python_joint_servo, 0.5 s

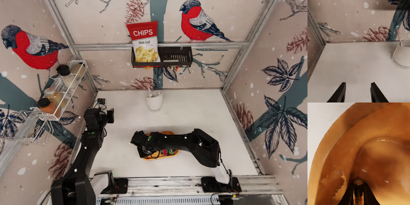R joints 69 123 87 -40 4 44, 180 114 17, 14 20 -97, 40 -91 -13, 14. L joints 9 63 37 3 12 4, 366 323 213, 92 -6 -39, -6 -100 1, 37. Camera -109 55 858, 63 0 -77, -1 -100 -1
right.servo_j([1.204, 2.139, 1.510, -0.705, 0.066, 0.771])
right.gripper.move(0.014)
left.servo_j([0.153, 1.096, 0.641, 0.056, 0.204, 0.062])
left.gripper.move(0.037)

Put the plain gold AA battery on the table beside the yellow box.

right.servo_j([1.209, 2.077, 1.644, -0.922, 0.070, 0.773])
right.gripper.move(0.007)
